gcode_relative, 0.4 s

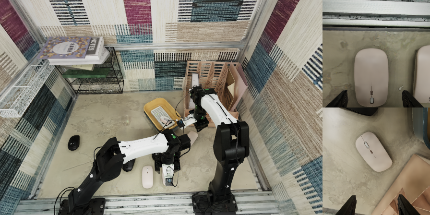R 348 -260 136, 0 0 -100, 95 30 0, 54. L 140 -89 60, -25 4 -97, -1 100 5, 71. Camera -115 -65 875, 63 -1 -78, -3 -100 -1

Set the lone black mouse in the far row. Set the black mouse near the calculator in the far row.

T1 G91 G1 X0.0 Y0.0 Z0.0 A0.0 B0.0 C0.0 S54.1
T2 G91 G1 X0.5 Y0.1 Z-1.0 A0.0 B0.2 C-0.1 S72.3
